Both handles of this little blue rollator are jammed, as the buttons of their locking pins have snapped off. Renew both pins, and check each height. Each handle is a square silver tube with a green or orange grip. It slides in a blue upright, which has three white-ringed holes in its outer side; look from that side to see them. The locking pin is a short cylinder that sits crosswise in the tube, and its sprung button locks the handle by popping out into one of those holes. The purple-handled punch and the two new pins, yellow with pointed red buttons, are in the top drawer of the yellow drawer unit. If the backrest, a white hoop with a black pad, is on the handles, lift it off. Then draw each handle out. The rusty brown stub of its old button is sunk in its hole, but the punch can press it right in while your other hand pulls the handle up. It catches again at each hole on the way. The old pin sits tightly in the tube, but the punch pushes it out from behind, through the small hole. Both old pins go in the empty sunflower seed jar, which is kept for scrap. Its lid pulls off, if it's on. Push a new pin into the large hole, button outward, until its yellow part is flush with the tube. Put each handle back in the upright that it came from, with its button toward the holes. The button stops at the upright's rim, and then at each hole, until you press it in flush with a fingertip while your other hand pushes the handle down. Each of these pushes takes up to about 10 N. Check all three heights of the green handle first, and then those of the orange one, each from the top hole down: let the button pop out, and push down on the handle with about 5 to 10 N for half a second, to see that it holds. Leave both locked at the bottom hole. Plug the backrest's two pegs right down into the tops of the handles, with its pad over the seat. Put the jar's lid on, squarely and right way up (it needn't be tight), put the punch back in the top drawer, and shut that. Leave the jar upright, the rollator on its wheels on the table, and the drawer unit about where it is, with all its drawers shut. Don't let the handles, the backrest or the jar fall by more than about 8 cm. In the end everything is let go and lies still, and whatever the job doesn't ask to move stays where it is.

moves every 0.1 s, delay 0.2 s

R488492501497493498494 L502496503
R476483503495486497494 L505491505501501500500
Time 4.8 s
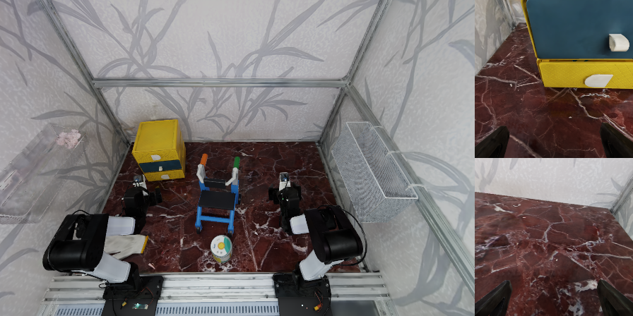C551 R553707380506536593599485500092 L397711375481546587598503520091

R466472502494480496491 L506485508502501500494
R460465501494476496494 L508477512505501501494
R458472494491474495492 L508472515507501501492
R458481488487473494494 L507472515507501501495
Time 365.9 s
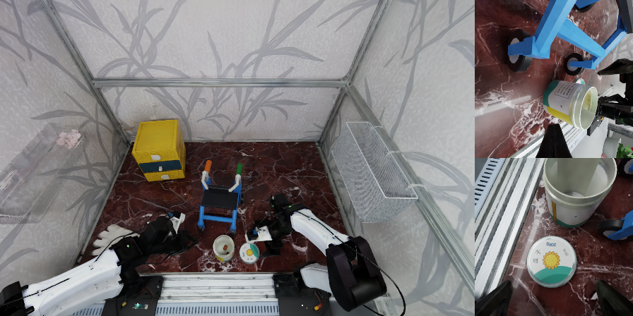C551 R520713313441578479471504596090 L463707315570565530567426503000

R500500498503498503500 L494508496498501502500
R500500499503498502500 L494508496498501502500
R500500498503498502500 L494508496498501502500
R500500498503499502500 L493508496498501502500
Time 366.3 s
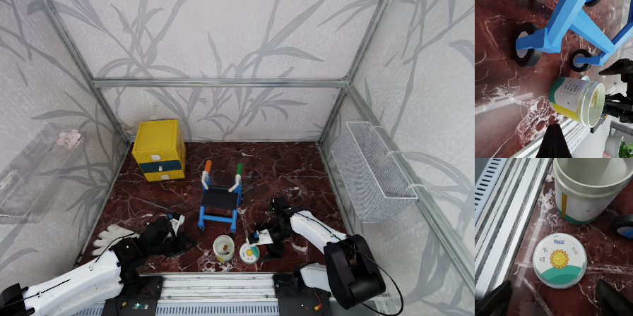C551 R521716311442578477470506595090 L461709314569566528568427503000

R500499500503499503500 L494507496
R499496502504499503500 L495505498
R498495504504499503500 L497504498
R498494504504499503500 L497504498
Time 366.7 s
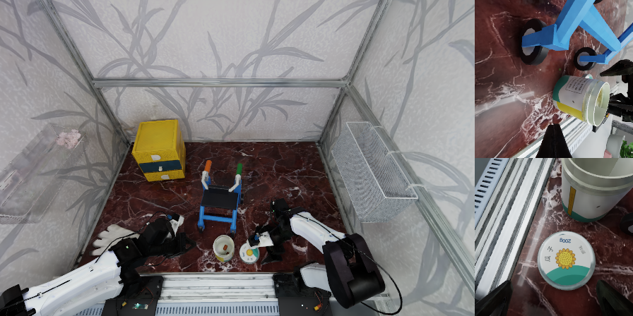C551 R521717309443578475469508595090 L460710313569567527569428504000

R498494504504499503500 L497504498
R498493504504500503500 L497503498
R497493503504500503500 L498502499
R497494503503500503500 L498501499
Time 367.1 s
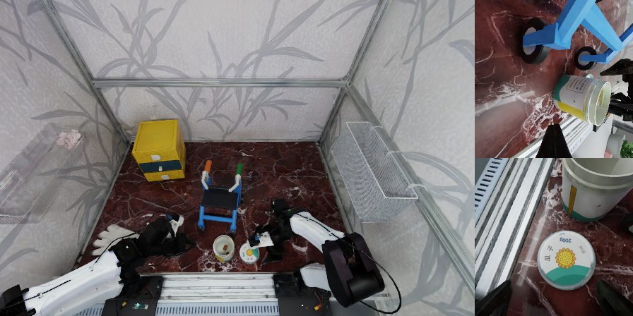C551 R521718309443578475469507595090 L460711313569568526569428504000

R498496502
R498498500
R498498500
R498498500
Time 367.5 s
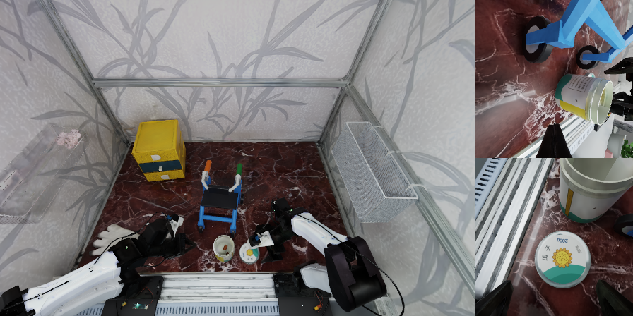C551 R521717310442578478468504595090 L459711313569568526570428504000

R498499500
hold
hold
hold
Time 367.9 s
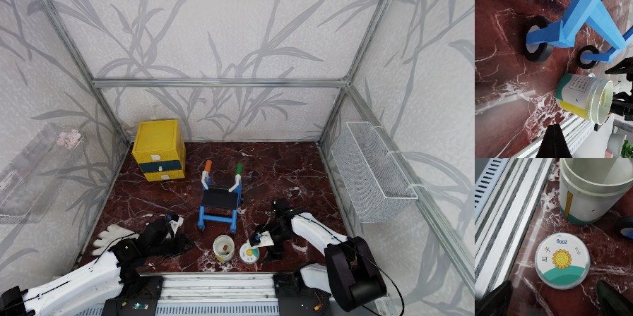C551 R521716310441577478468503595090 L459711313568568526570428504000

hold
R494503503501501500500
R488506506502503500500
R485508507502503500500
R488508506500504500500
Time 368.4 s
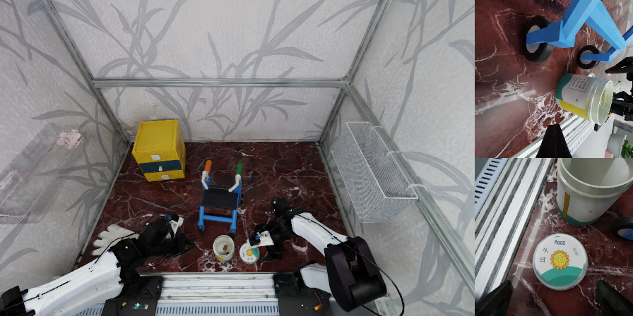C551 R520716311440577479469502595090 L459711313568568526570428504000

R491508504499503499500
R493509500498502499500
R494509496
R495510495498500498500
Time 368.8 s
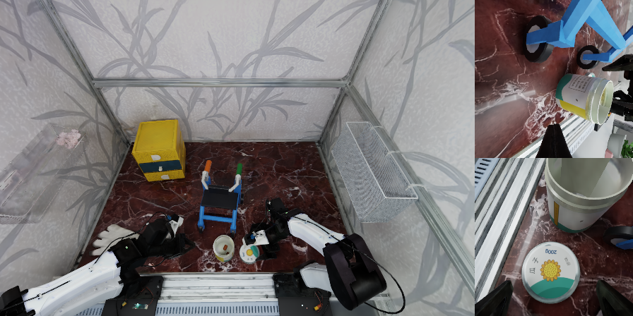C551 R516718312439577481470500595090 L459711313568568526570428504000

R495509495498500498500
R496509496498500498500
R498508497498501498500
R500506498498501498500
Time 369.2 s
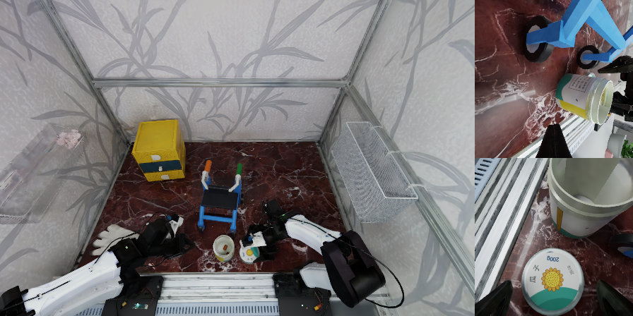C551 R514719311439577479468501595090 L459711313568568526570428504000

R501505498
R501505498
R501505498
R501504498
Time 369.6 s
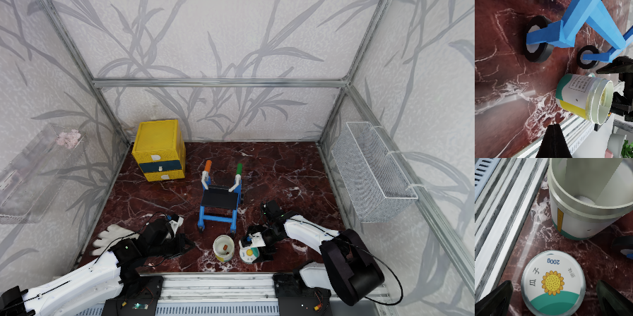C551 R513720311439577479468501595090 L459711313568568526570428504000

R502504498
R502503499
R502502500
hold
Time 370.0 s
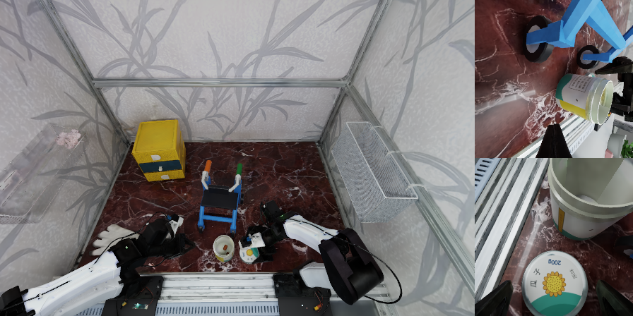C551 R513720310440577478469503595090 L459711313568568526570428504000

hold
hold
R499504503502500499500
R498507504
R497510504
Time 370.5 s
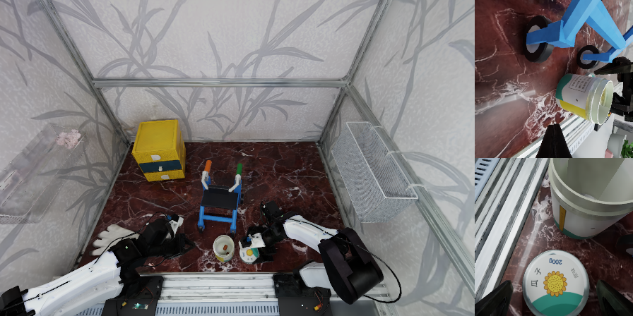C551 R514721310440577478469503595090 L459711313568568526570428504000

R497511503
R497510502
R497510502502500501500
R497510502
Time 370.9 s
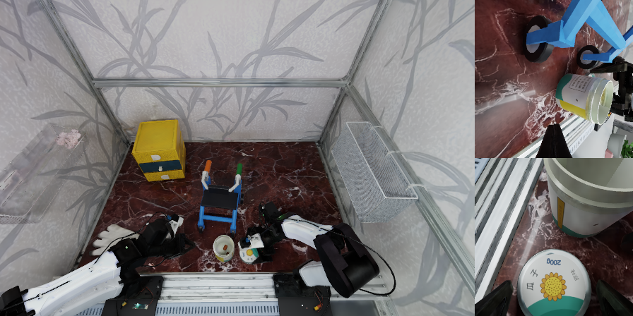C551 R513724310441578478469504595090 L459711313568568526570428504000

R498511501
R498507501501500501500
R501506498
R503506496
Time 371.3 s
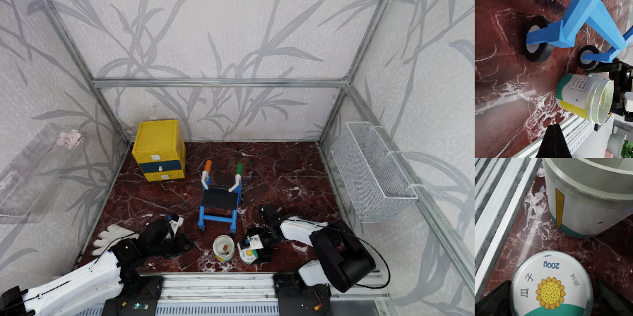C551 R512726311440577479469501595090 L459711313568568526570428504000

R504506496498500497500
R504506496498500497494
R504506496498500497494
R505506496499500497495
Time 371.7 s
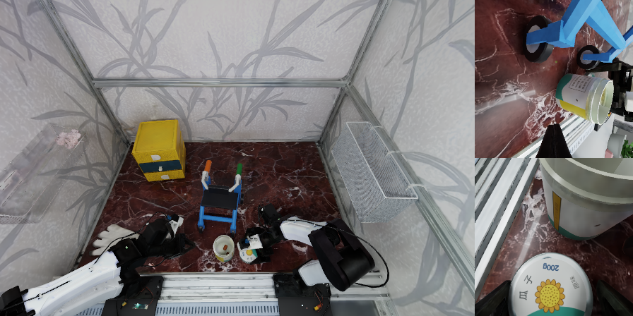C551 R512727311439576479469501595089 L459711313568568526570428504000

R505506496499500496500
R505505496499500496500
R505505496498500497500
R505505496498500497494
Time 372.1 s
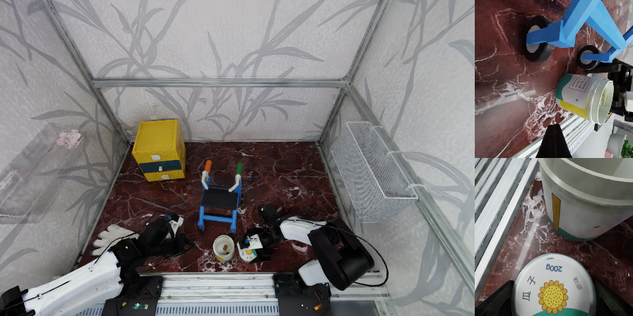C551 R511727311438576479469501595084 L459711313568568526570428504000

R505505496498500497494
R505505496499500497494
R505505496499500496494
R505505496499500496495
R506505494498500496504
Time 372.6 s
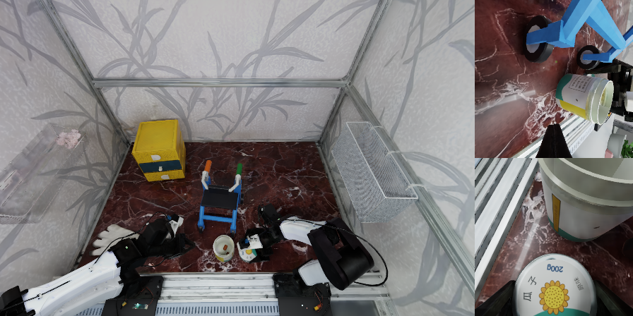C551 R511727311438575479468501595081 L459711313568568526570428504000

R507505493497500496500
R507499492496500495500
R508493490496500495500
R506487493497500496500
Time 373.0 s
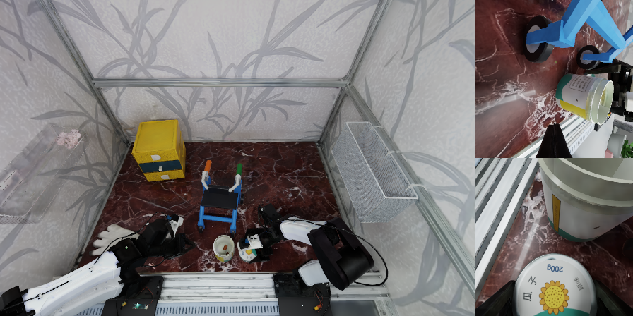C551 R511727311438575479468501595081 L459711313568568526570428504000

R503481498499500497500
R500482503
R496484506
R494486507503500504500
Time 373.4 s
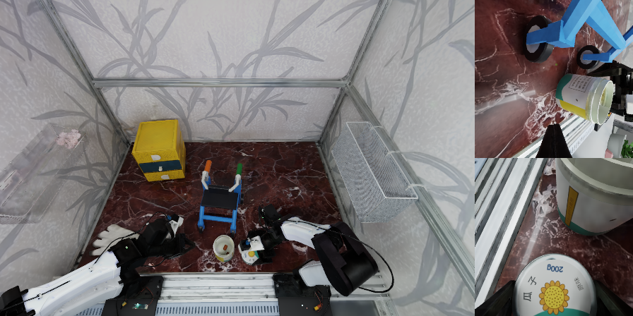C551 R514726309443579476469506595081 L459711313568568526570428504000

R493487507503500504500
R492487508503500505500
R492487508503500505500
R492489507503500505500
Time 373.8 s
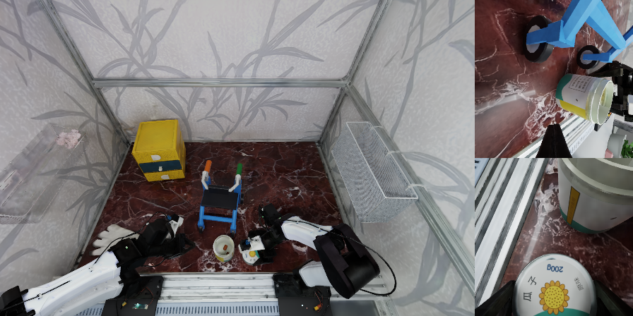C551 R515725308444579476469507595081 L459711313568568526570428504000

R494491505502500504500
R496495501500500503500
R497497500
R498498500
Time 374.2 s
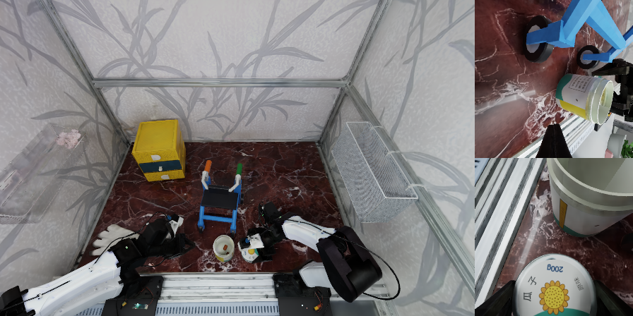C551 R513723310442579479469503595081 L459711313568568526570428504000

hold
hold
hold
hold
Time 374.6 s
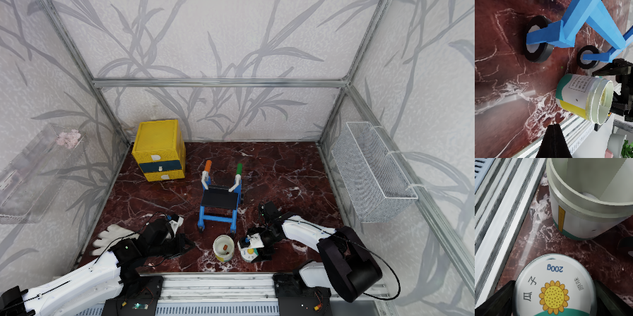C551 R513722310441578478469503595081 L459711313568568526570428504000

hold
R505487493496501497500
R509473487493503494500
R507461492495507490500
R505458496498511486500
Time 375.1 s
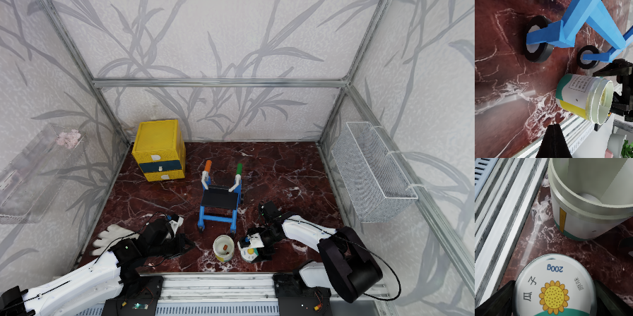C551 R513720310441578477469505595081 L459711313568568526570428504000

R499463500501513482500
R495468505503516480500
R486479508504514484500
R481488511504512488500
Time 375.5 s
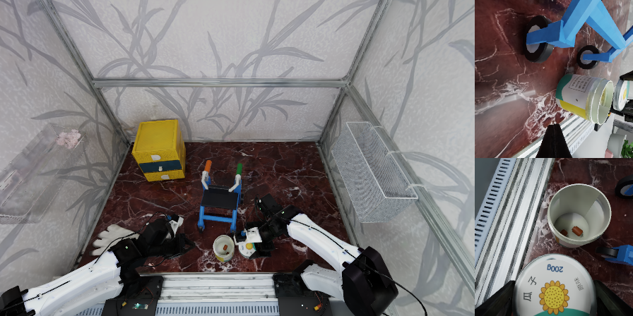C551 R510704310445582482475504597081 L459711313568568526570428504000

R485498511503510491500
R485503512503507494500
R484504512504505497500
R481503512505503499500
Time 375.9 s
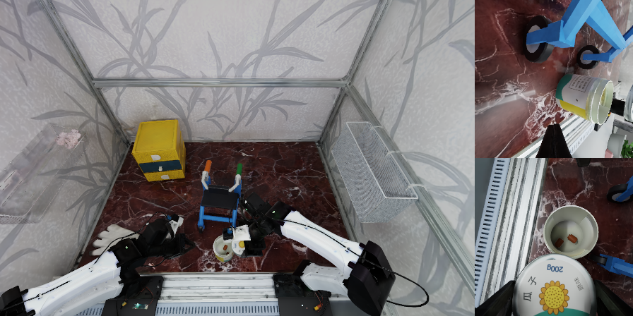C551 R503699310454588486482507598081 L459711313568568526570428504000

R483501512506502501500
R485501512506502501500
R487501511505501500500
R487502510505501500500
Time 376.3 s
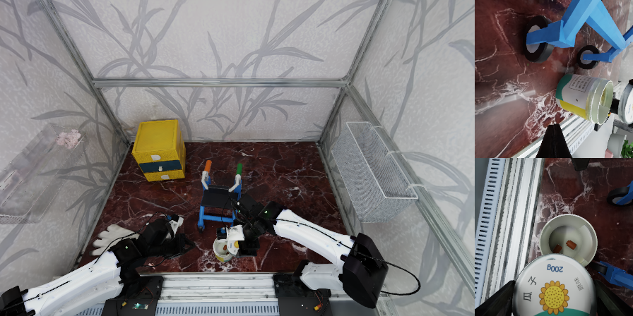C551 R499700310455588486483507598081 L459711313568568526570428504000

R487502509505500500500
R488502509505500500500
R488502509505500500500
R490501509505501500500
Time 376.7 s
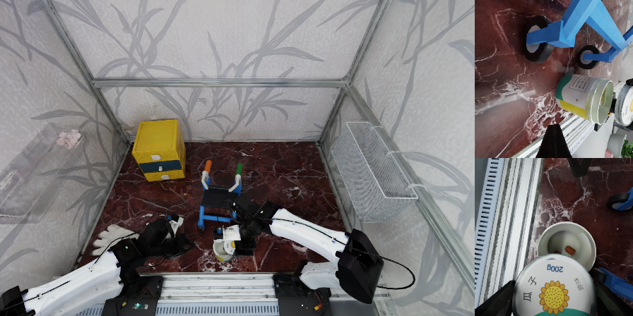C551 R496701310455588485482507598081 L459711313568568526570428504000

R493501509505501500500
R495500509505501500500
R496500509505501500500
R496500509505501500500
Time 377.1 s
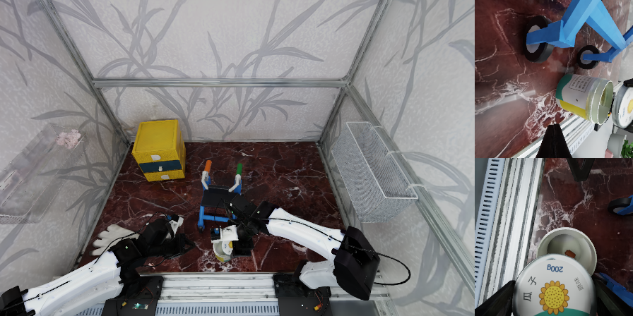C551 R495701310455588485481508598081 L459711313568568526570428504000

R496500509505501500500
R497500508504501500500
R498500505503501500500
R499500503
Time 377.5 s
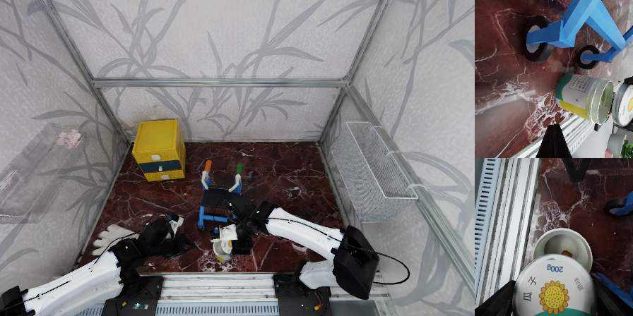C551 R494701311455589487482505598081 L459711313568568526570428504000

hold
hold
hold
hold
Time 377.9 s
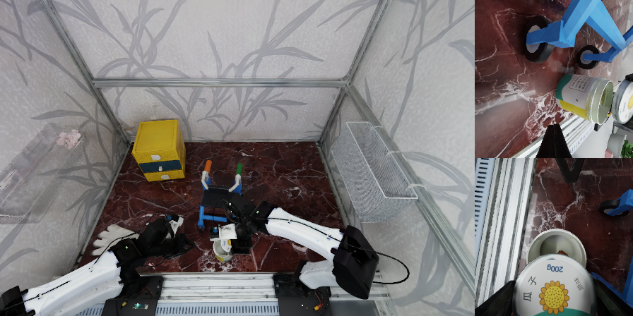C551 R494701312455589489483503598081 L459711313568568526570428504000

R491500501501501503500
R482500502502501505500
R483500502502501505500
R483502501502501505500
R484502501502501504500
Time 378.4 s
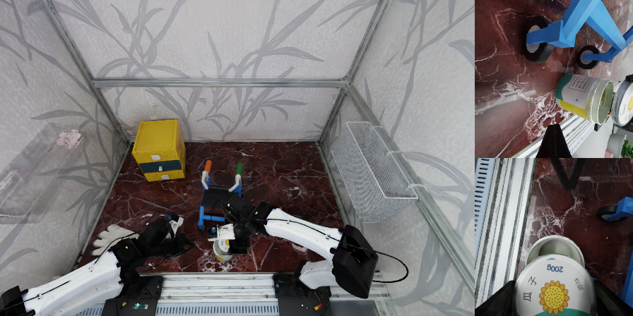C551 R491701312453588490483502598081 L459711313568568526570428504000

R486503499502501503500
R489506499501500502500
R491506499
R492508499501500502500
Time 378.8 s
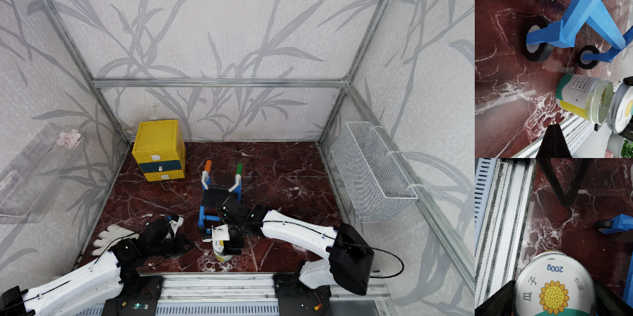C551 R486701312450586492482499598081 L459711313568568526570428504000

R496507499
R500509499
R505513497499500498500
R507516496498500497500
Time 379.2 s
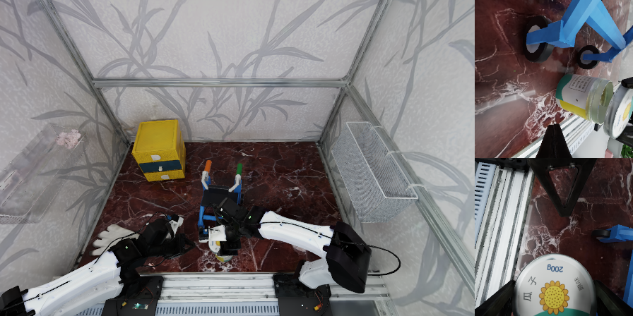C551 R483701312447585493482497598081 L459711313568568526570428504000

R507513496498500497500
R506511497
R505509497
R505509497
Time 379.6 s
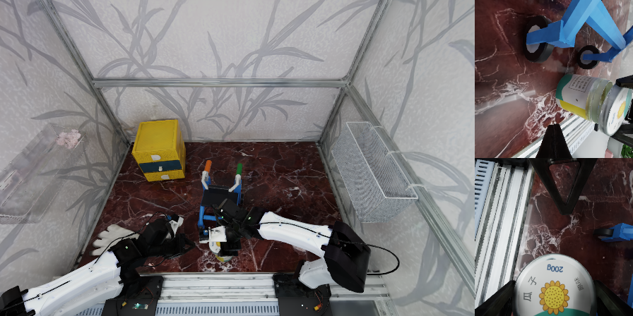C551 R483703312448585493482497598081 L459711313568568526570428504000

R505509497
R505509497
R505508498
R503504499
hold
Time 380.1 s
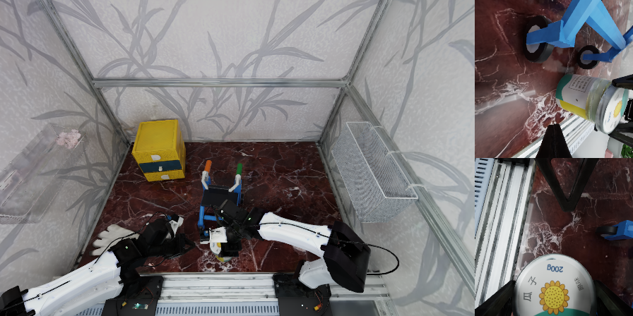C551 R484704311449586492482498598081 L459711313568568526570428504000

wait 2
R502500500
R504501500
R505501500
R507500500
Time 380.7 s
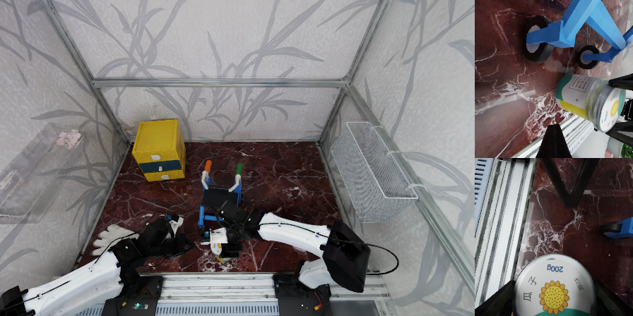C551 R484705311449586492482499598081 L459711313568568526570428504000

R509501500
R511501500
R509501499
R508501497
